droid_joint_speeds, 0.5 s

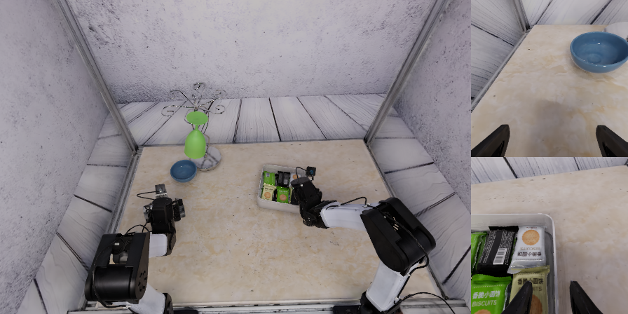R joints 27 103 49 12 32 27, 425 -190 72, 80 -20 -57, -24 -97 0, 38. L joints 0 90 24 36 -17 -2, 379 355 77, 84 29 -46, 27 -96 -12, 86. Camera -122 72 898, 66 0 -75, -2 -100 -2

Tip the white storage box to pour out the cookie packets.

[0.00, 0.01, 0.00, 0.00, 0.00, 0.00, 0.56, 0.00, 0.00, 0.00, 0.00, 0.00, 0.00, 0.00]
